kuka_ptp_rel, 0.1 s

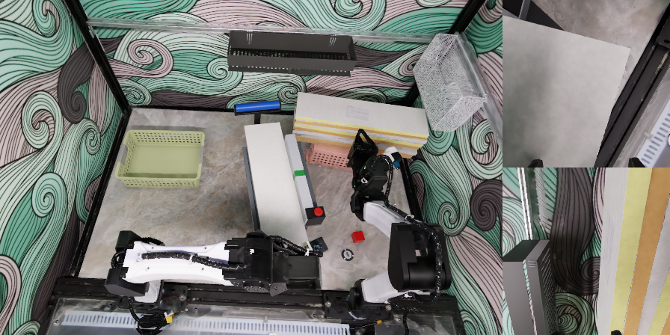R joints 3 91 40 50 6 90, 463 -302 247, 100 -6 0, 0 0 -100, 29. L joints -89 98 108 -83 -19 -23, 55 -53 275, 34 -28 -90, -87 -46 -18, 50. Camera -122 28 1000, 51 0 -86, 4 -100 2

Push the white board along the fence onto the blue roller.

R: PTP_REL {A1 -0.96, A2 -0.29, A3 -0.28, A4 0.31, A5 -4.99, A6 -0.42}
R: GRIP(64.1)
L: PTP_REL {A1 0.43, A2 -0.65, A3 -2.13, A4 1.61, A5 0.12, A6 3.17}
L: GRIP(50.0)
